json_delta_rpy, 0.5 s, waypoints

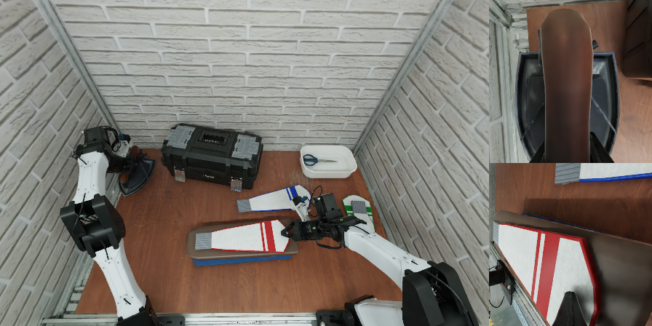R 258 -125 96, 17 70 -69, 23 -71 -67, 0. L 525 468 137, 46 -5 -89, -11 -99 0, 27. Camera -44 44 864, 63 -4 -78, -3 -100 2

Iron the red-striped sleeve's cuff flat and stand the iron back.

{"right": {"position": {"x": -4.9, "y": -3.5, "z": -8.3}, "rotation": {"roll": -2.0, "pitch": 1.6, "yaw": -0.5}}, "left": {"position": {"x": 26.3, "y": -12.2, "z": -57.6}, "rotation": {"roll": -0.4, "pitch": 1.2, "yaw": 0.7}, "grip": 0.00}}
